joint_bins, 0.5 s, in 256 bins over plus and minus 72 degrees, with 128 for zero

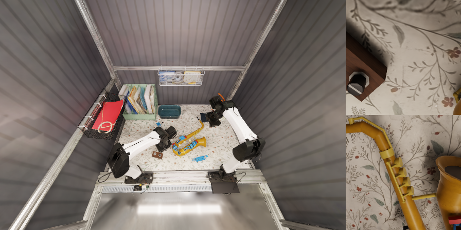R joints 12 95 102 -84 -2 90, 325 -228 239, 19 8 -98, -95 -22 -20, 50. L joints -47 85 65 -68 -5 -78, 181 121 122, 7 2 -100, 51 -86 1, 28. Camera -125 54 897, 63 0 -77, -1 -100 -1

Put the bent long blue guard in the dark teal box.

128 128 128 128 128 128 145 116 145 155 119 119 149 85
